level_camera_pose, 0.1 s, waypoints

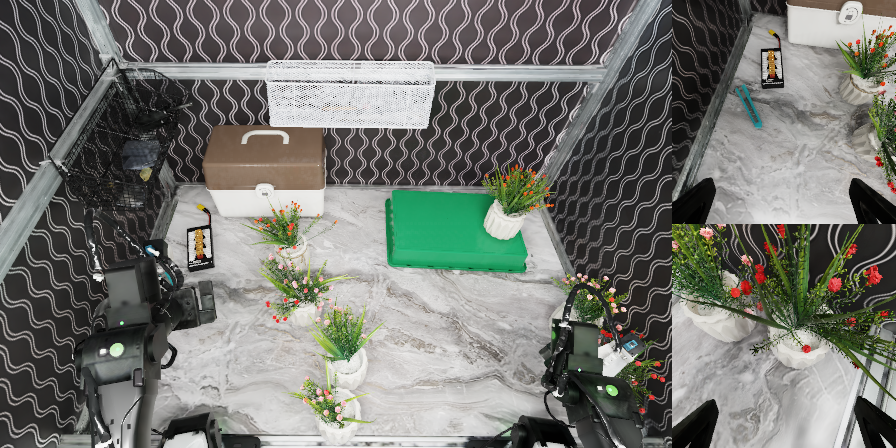R 486 760 255, 64 70 33, 45 1 -89, 99. L -280 634 346, -12 71 70, 98 0 17, 100. Camera 894, 1 77 63, 100 -1 0
R621690314564570533545501411099 L430658336488571570598500517100

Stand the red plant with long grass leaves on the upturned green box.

R624691309564571529541500409100 L430658336488571570599500517100
